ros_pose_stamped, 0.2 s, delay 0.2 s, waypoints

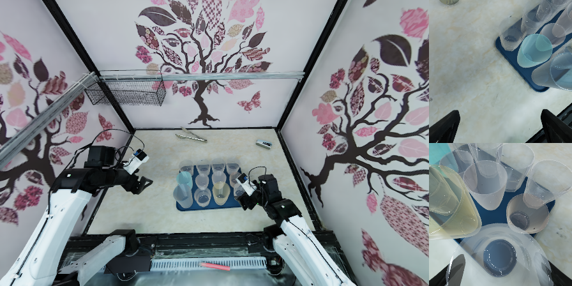R 198 -197 115, 52 47 -71, 67 -74 0, 82. L 229 244 239, 44 -34 -83, -61 -79 0, 89. Camera -61 -59 800, 64 -1 -77, -2 -100 0
right_pose: {position: {x: 0.1980, y: -0.1971, z: 0.1152}, orientation: {x: -0.863, y: -0.334, z: -0.353, w: 0.136}}
right_gripper: {position: 0.0821}
left_pose: {position: {x: 0.2293, y: 0.2444, z: 0.2386}, orientation: {x: 0.905, y: -0.311, z: 0.275, w: 0.094}}
left_gripper: {position: 0.0891}

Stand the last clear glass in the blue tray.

right_pose: {position: {x: 0.1947, y: -0.1962, z: 0.1105}, orientation: {x: -0.864, y: -0.335, z: -0.350, w: 0.139}}
right_gripper: {position: 0.0588}
left_pose: {position: {x: 0.2264, y: 0.2429, z: 0.2416}, orientation: {x: 0.902, y: -0.320, z: 0.273, w: 0.099}}
left_gripper: {position: 0.0904}
